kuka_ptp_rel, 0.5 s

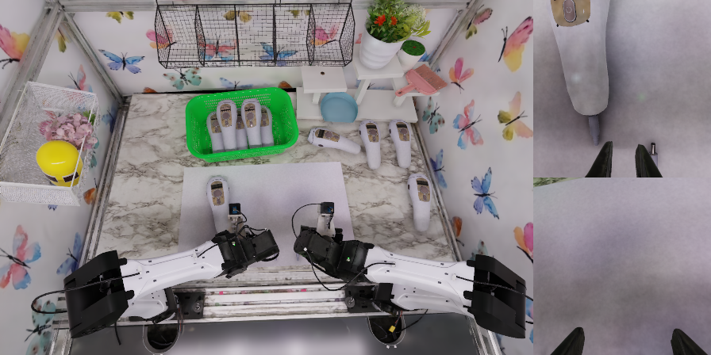R joints 65 70 32 -27 35 62, 187 -123 71, 66 8 -75, -4 -99 -14, 68. L joints -68 82 48 -48 -29 -68, 166 107 72, 49 8 -87, 4 -100 -7, 21. Camera -39 40 894, 44 -3 -90, -3 -100 2

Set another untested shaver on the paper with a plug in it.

R: PTP_REL {A1 -15.89, A2 -12.08, A3 -3.59, A4 -4.06, A5 -9.02, A6 -14.29}
R: GRIP(69.6)
L: PTP_REL {A1 -14.13, A2 7.56, A3 -1.74, A4 2.14, A5 -7.35, A6 -15.70}
L: GRIP(21.3)
